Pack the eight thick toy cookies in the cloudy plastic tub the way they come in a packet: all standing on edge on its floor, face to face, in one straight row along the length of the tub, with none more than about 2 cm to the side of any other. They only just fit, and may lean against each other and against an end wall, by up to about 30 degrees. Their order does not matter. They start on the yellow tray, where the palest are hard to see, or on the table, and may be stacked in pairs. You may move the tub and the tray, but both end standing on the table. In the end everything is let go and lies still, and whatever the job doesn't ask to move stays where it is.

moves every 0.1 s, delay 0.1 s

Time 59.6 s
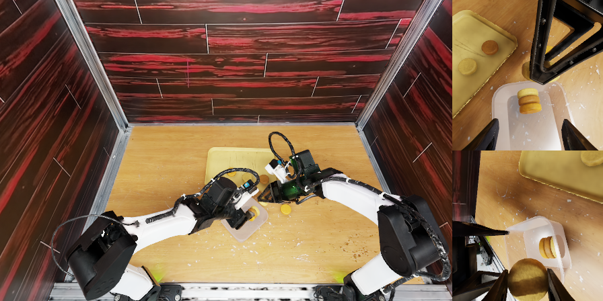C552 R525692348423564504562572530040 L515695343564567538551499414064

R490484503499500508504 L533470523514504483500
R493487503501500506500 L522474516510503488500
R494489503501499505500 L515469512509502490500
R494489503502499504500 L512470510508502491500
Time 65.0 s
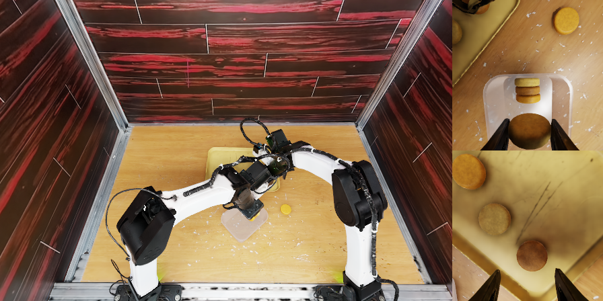C552 R535711383475594524578505562057 L517699343523596517562499422040

R505509499500499494500 L491506493497499507500
R505509499500499495500 L492506493498499506500
R504508498499499496500 L494505494498499505500
R503507498499500497500 L495504496499499504500
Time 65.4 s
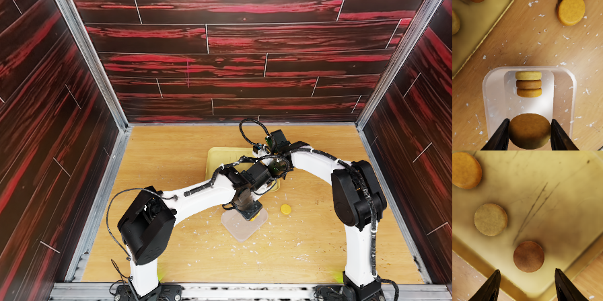C552 R535711383478594525578502563057 L515700341519597515563500422040

R502505498 L497502498
R501503498
R501501498
hold
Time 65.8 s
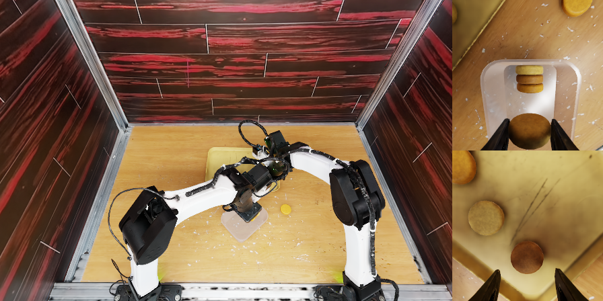C552 R536713383480595525578500563057 L514701340516598515564501423040

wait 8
R498506501 L503512502
R496512504 L504524503
R495515506 L504533502
R493515508 L501539500
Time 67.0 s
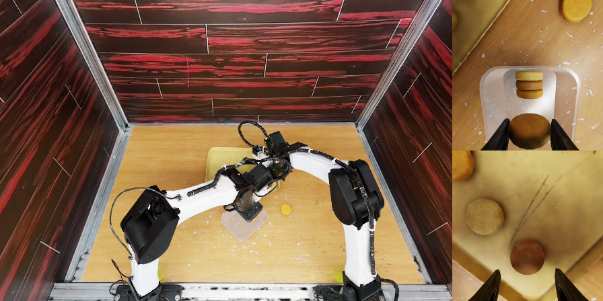C552 R536715382480595523578501563057 L515703341517597516564501423040

R492509509 L500535499
R491503511504500502500 L501529500
R491499511504500502500 L501522500
R492499511504500502500 L500518500
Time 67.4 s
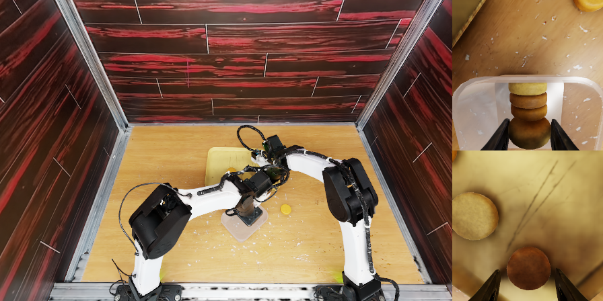C552 R536720382481596521578501563057 L516712342516597515564501423040

R493499510503500502500 L498513499
R494499509503500502500 L497511498
R494499508503500502500 L496509497
R495499507 L495509496
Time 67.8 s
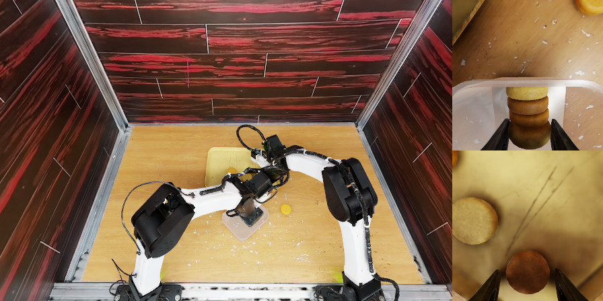C552 R535720383481596522578501563057 L517713342518597516564501423040

R495499507 L494509496
R495499506 L494509496
R496499505 L495507496
R497499504 L497505498
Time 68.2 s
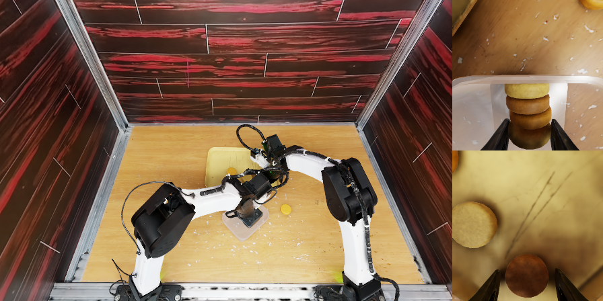C552 R535720384480595524578500563057 L516715342517597516564501423040

R497499503 L499502499
R498499502
hold
hold
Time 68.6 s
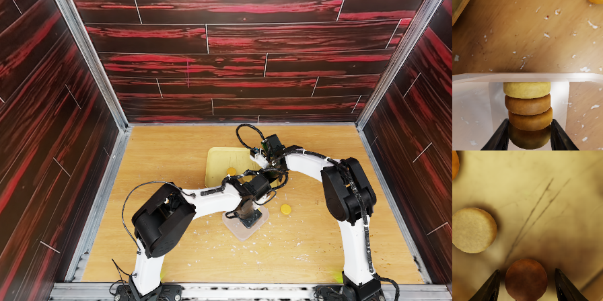C552 R534720385480595525578500563057 L516716342517597515564501423040

hold
R500499499500500500476 L499500500500500500514
R500499499500500500476 L499501500500500500511
R500499499500500500487 L499500500500500500507
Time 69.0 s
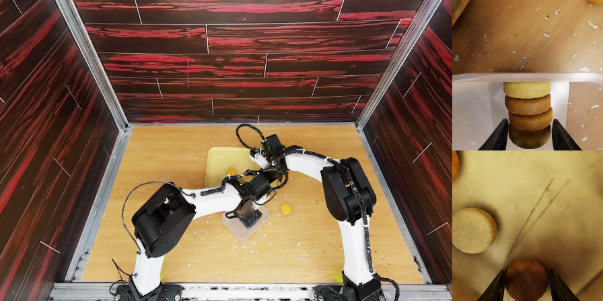C552 R534720385480595525578500563043 L516716341517597515564501423048

R500499500500500500494
R500499500500500500494
R500500500500500500493
R500486499498501502490 L500485500
R499472498496501505504 L499471500
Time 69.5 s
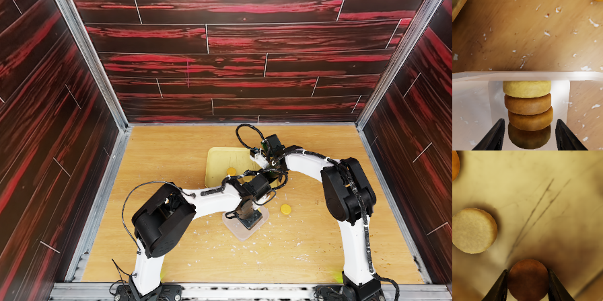C552 R534720385480595525578500563040 L516716341516598515564501423052

R495457485491503513500 L499449500502501497500
R492447471486504520500 L501427502504502493500
R490446454481506526500 L502428504512504483500
R489447446479507530500 L503439506517507476500
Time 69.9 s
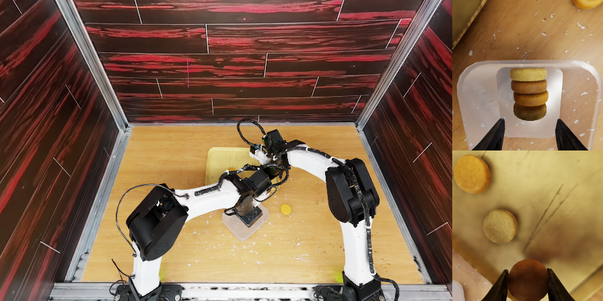C552 R531711382470594518578514561040 L515706341518597516563501423052

R486454438476507532500 L503458505520509472513
R484461435474507533500 L507467510522510469513
R482463437474507534500 L513466516525511466508
R482460441476507534500 L519457519528511463500
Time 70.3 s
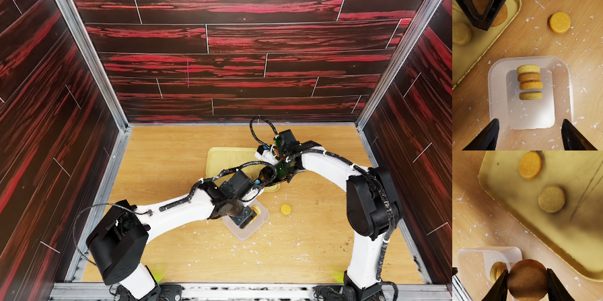C552 R527699365445583502574547548040 L512698340539588528559499419064

R483460454482507531500 L525452522529512462500
R485461465486506527500 L529450524530512462500
R489470481492503520500 L536460525524510470500
R493478491496501513500 L540468525519508477500
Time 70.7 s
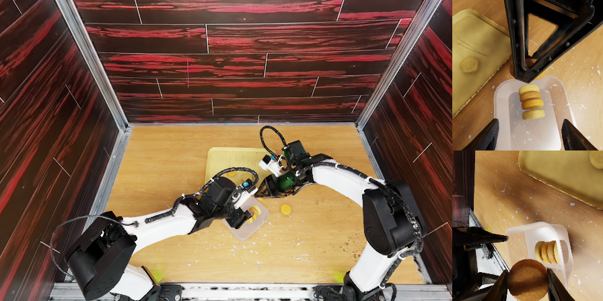C552 R523692351426566493562572531040 L514695343564567538553498415064

R496485496499500508500 L534472521514506484500
R499489496500500506500 L523475514510504489500
R500490496501500505500 L516469510509503490500
R501491496501500504500 L514469509509503491500
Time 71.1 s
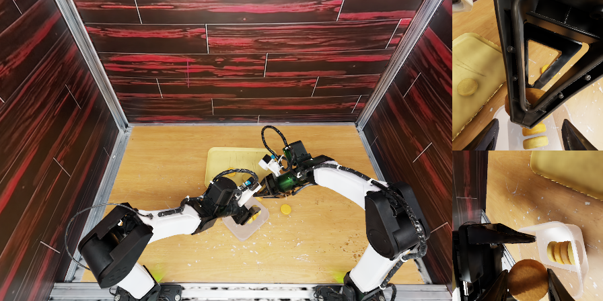C552 R521689350421561492557577528040 L520695347571557541550499414064

R501491497501500503500 L512472507508503492500
R501493500 L511474506507503493500
R501497500 L509478505506503494500
L505484503504502496500
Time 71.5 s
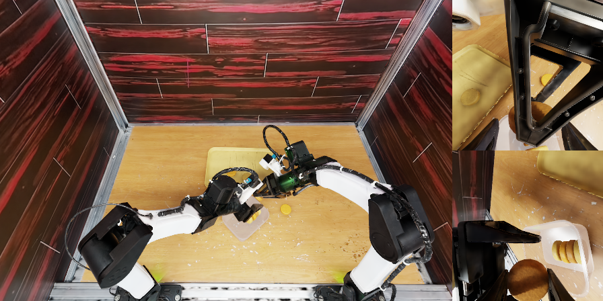C552 R521687349420559492555579529040 L522691349574552542549500413064

L502491501502501498500
L500496499
L500496500
L499497500
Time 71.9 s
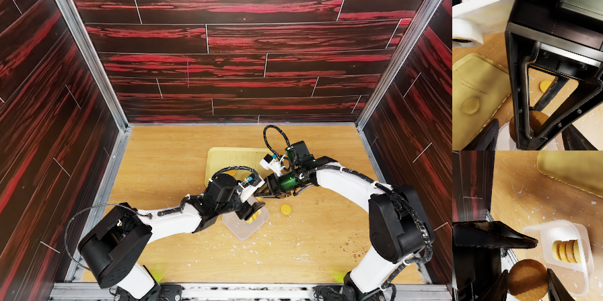C552 R522687349419559492555579528040 L523688349576549542548501412064

hold
hold
L499502500
L499502500
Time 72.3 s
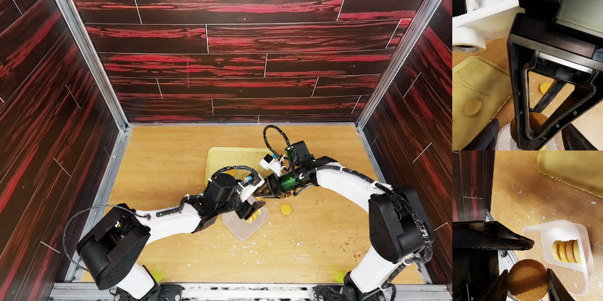C552 R522687349419559492555579528040 L523687349577548542548501412064

L499503500
L500502499
L500502499
L499502500
L499502501
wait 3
L500501500500500500470
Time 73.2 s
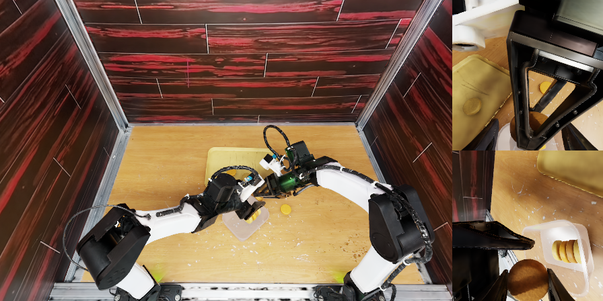C552 R522687349419559492555579528040 L523687349577549542548501412064

L500501500500500500470
L500501500500500500483
L499501501500499500494
L499501501500499500494
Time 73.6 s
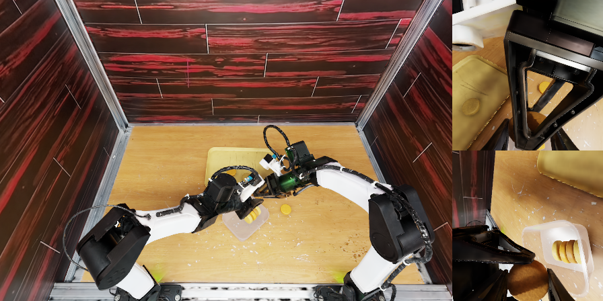C552 R521687349419559492555579529040 L523687349577549542547501412041

L499501501500499500494
L499501500500499500504
L500501500
R501500500500500500518
R500500500500500500518
R500500500500500500512
hold
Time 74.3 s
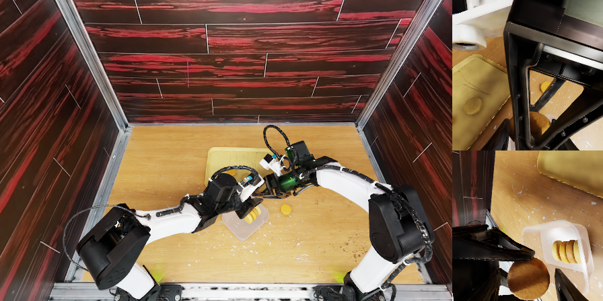C552 R521687349419559492555579529057 L523687349576549543548502413041

hold
hold
R512492502501499499500
R523485505
R514490520511493495500 L494506495498500503500
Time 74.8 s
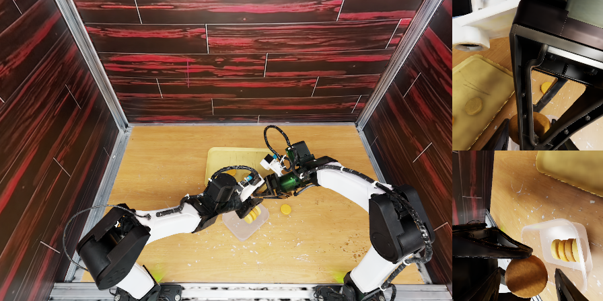C552 R523687349420559492555578528057 L523687349576548543549502413041

R497497534520487493500 L487511490495499506500
R480513542527481489500 L481513485490497513500
R472531544527480485500 L477513481485495520500
R472539544528480482500 L479514481482494525500
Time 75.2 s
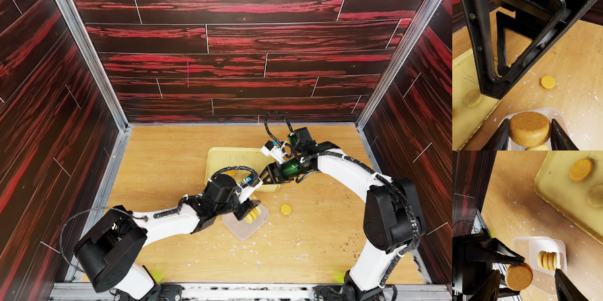C552 R524684361424565497556568548057 L520690348572555542550501413041

R472537548530480482500 L482514481480493528500
R472534552532480483500 L480521481478492531500
R472534553532480483500 L477531480475491534500
R473543551532480483500 L475539480474491536500
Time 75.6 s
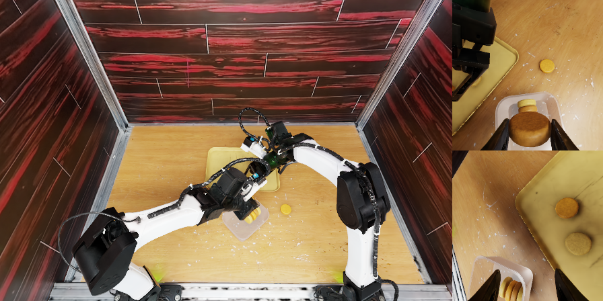C552 R514694375436576503552541575057 L519688345557574536554499416041

R473551551531481483500 L473540479474491536500
R479552542526484486500 L474532479478492531500
R483549535521488489500 L476525481481493527500
R490532523514492493500 L478517483486495520500
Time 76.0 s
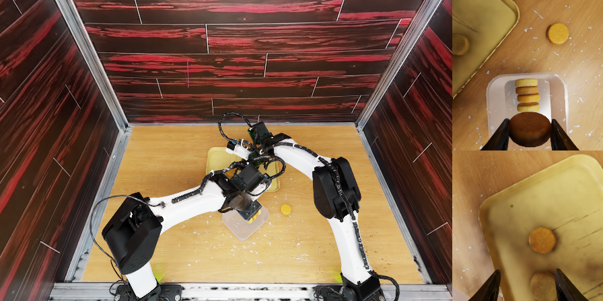C552 R508708387446584513541513590057 L517697342531592523561499421041

R492515517510496497500 L482511487491497514500
R492505513508498499500 L484507489494498510500
R492503510506499500500 L488505491496499507500
R492503507504499500500 L491504493497500506500
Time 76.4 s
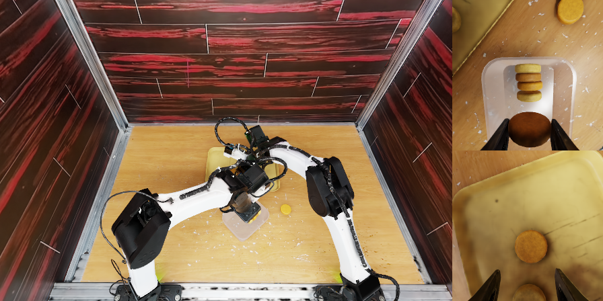C552 R507713391450585517537504593057 L514699340522596517563500423041

R492504505503499500500 L492503494497500505500
R493504504 L494503494497500505500
R496506502 L496502496498500503500
R499507501 L498502498
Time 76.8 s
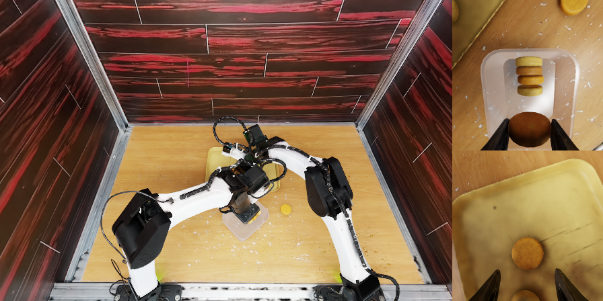C552 R506712392449584519536500593057 L513700339518597515564500423041

R501505500 L498502499
hold
hold
hold
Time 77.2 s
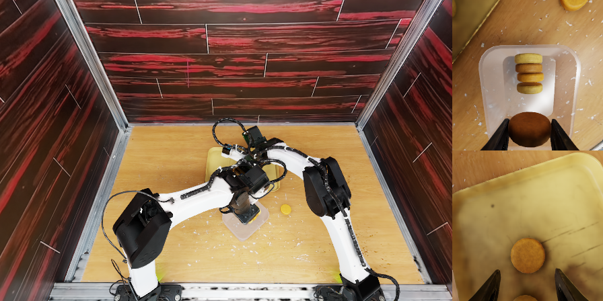C552 R505714392450584519536501593057 L512700339517597515564501423041

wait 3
R495503502 L501513501
R490507504 L502526501
R488510504 L502534501
R489515501 L502535502
R492515499 L505527504
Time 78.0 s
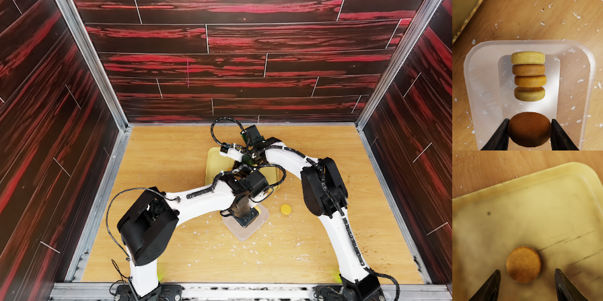C552 R503715394449584520535499594057 L512708338515598513564501423041

R494512500 L507520506502499498500
R496508501 L506515505
R496506501 L504512504
R497505500 L502508502
